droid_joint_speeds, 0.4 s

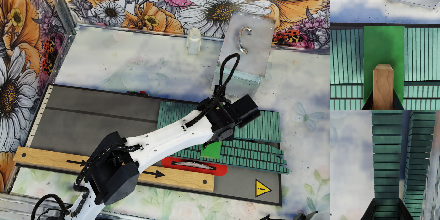R joints -45 98 59 -40 -10 -37, 254 -520 48, 24 -2 -97, -13 -99 -2, 27. L joints -58 124 110 -60 -16 -49, 295 -84 118, 39 -7 -92, -12 -99 3, 20. Camera -37 37 896, 45 3 -89, 3 -100 -2

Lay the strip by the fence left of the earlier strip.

[0.01, 0.07, -0.06, 0.10, 0.01, 0.00, 1.00, -0.01, 0.02, -0.03, 0.07, 0.00, 0.00, 1.00]
